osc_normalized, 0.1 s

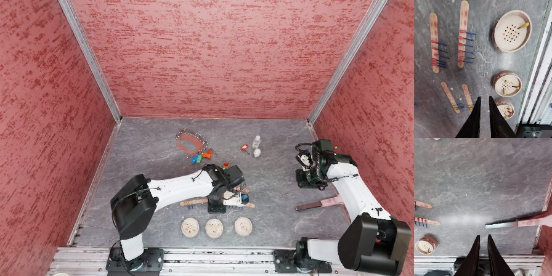R 255 -336 136, 21 0 -98, 0 -100 0, 13. L 174 3 91, 2 -11 -99, -100 0 -2, 13. Camera -124 56 882, 63 -1 -77, 1 -100 1

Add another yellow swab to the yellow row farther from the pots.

[0.000, 0.000, 0.000, 0.000, 0.000, 0.000, 0.70, -0.022, -0.045, 0.000, -0.023, 0.003, -0.118, 0.70]
